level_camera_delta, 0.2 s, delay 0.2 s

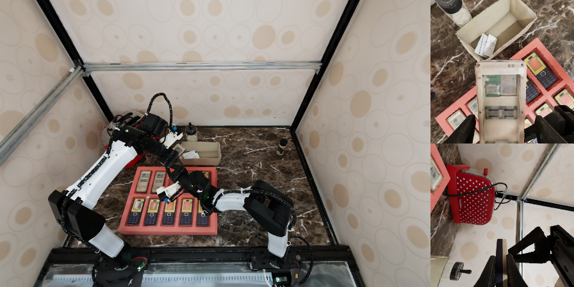R -193 665 428, -78 0 62, -12 -98 -16, 14. L -182 641 467, 28 89 35, 78 0 -62, 64. Camera 885, 0 77 64, 100 0 0

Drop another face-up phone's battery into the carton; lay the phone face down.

R500501501500500500486 L502502506501499500499
